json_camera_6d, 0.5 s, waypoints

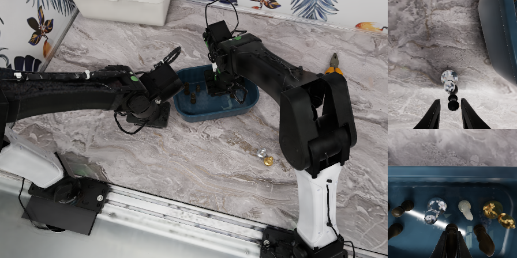R 79 -116 797, -4 19 98, 98 -17 7, 12. L -110 -27 751, 4 17 98, 99 13 -6, 28. Camera 722, -1 -40 -92
{"right": {"position": [0.079, -0.116, 0.797], "rotation": [-0.184, -0.966, 0.180, 0.982, -0.174, 0.070], "gripper": 0.012}, "left": {"position": [-0.110, -0.027, 0.751], "rotation": [0.141, -0.976, 0.166, 0.989, 0.133, -0.063], "gripper": 0.028}}

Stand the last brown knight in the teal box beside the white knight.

{"right": {"position": [0.080, -0.111, 0.804], "rotation": [-0.186, -0.965, 0.186, 0.982, -0.176, 0.070], "gripper": 0.000}, "left": {"position": [-0.108, -0.022, 0.763], "rotation": [0.135, -0.976, 0.172, 0.990, 0.127, -0.055], "gripper": 0.029}}
